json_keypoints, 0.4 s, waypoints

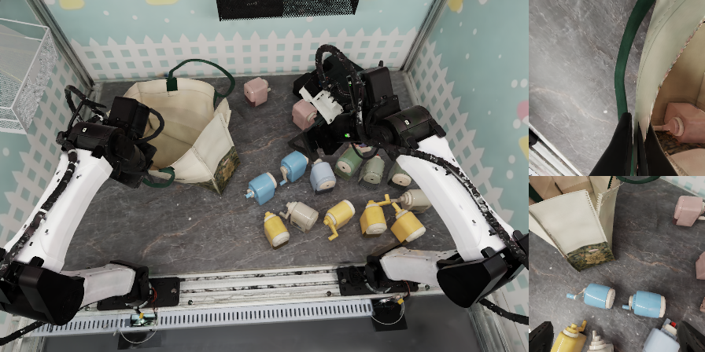R 273 -121 292, 45 60 -66, 71 -69 -13, 94. L 256 275 194, 35 16 -92, 85 -48 23, 3. Camera -158 1 873, 49 -3 -87, -6 -100 0
{"right": {"points": [218.1, -193.2, 370.6, 232.2, -82.1, 299.2, 313.3, -160.4, 283.9]}, "left": {"points": [214.6, 255.9, 305.0, 266.0, 270.0, 196.8, 246.6, 280.9, 191.5]}}

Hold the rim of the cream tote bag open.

{"right": {"points": [218.2, -193.2, 370.7, 231.9, -81.8, 299.3, 313.5, -160.7, 283.8]}, "left": {"points": [215.2, 256.5, 305.7, 266.0, 273.7, 197.9, 249.0, 283.3, 193.3]}}
